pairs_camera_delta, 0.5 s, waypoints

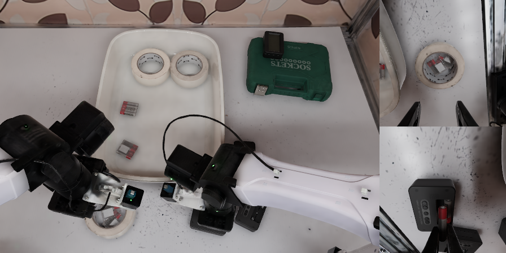R 59 185 670, 2 47 88, 23 -86 45, 8. L -188 140 603, 6 49 87, -22 86 -46, 46. Camera 729, 4 -47 -88

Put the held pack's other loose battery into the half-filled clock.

R: position x=-3 y=+8 z=+10 rotation rx=-0.5 ry=-0.7 rz=+0.8 grip=-8 | L: grip=-1
